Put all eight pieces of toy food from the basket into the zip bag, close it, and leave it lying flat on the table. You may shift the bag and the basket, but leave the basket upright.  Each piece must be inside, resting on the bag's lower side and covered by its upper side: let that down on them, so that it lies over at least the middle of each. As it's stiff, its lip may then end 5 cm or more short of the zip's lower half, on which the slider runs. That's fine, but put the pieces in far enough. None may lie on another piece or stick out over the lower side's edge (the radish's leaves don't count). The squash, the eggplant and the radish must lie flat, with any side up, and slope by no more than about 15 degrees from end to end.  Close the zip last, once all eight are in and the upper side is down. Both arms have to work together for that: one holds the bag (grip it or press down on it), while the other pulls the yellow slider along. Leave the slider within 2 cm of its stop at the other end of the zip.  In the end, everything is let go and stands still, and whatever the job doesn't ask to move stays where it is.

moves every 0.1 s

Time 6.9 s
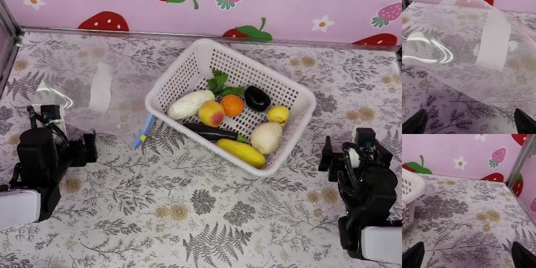C561 R582683347514524596598485489093 L423695353500553585600494504093

R497497502495502503495
R493494505490503506495
R488486509485506510490
R487482512482508512493
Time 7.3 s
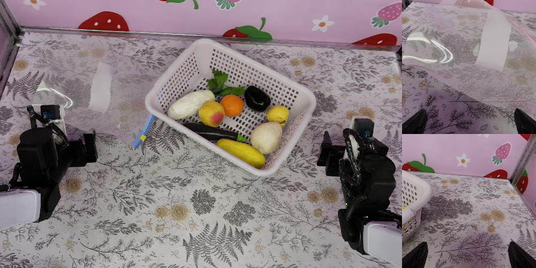C561 R579678349514531594599489489084 L423695353500553585600494504093

R488491508476510514488
R490502503471511514492
R490507499469512515489
R490505497469512515493
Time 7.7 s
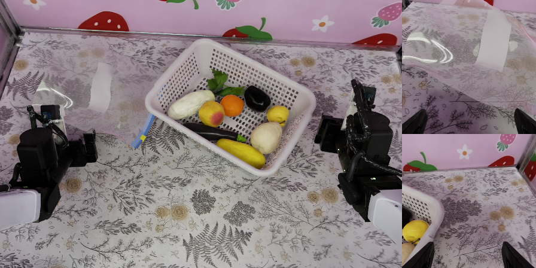C561 R574671355514550585599501483070 L423695353500553585600494504093

R489505497469512514488
R488507495468512514492
R486508494468513513490
R485507494469513513494
